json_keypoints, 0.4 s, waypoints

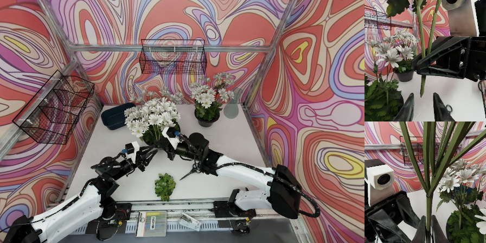R 211 57 296, 35 93 -4, 93 -36 -1, 4. L 196 80 256, 52 -84 14, -85 -52 1, 27. Camera -145 -34 857, 64 -2 -77, -2 -100 1
{"right": {"points": [168.9, -55.4, 300.3, 200.2, 61.0, 295.8, 222.7, 52.5, 295.7]}, "left": {"points": [133.8, 181.1, 239.0, 176.1, 67.6, 255.8, 216.3, 92.3, 255.3]}}

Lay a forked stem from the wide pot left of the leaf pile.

{"right": {"points": [168.8, -55.5, 300.3, 201.0, 60.5, 295.8, 221.7, 52.7, 295.7]}, "left": {"points": [146.5, 163.5, 238.5, 189.0, 50.1, 255.4, 229.3, 75.3, 256.5]}}
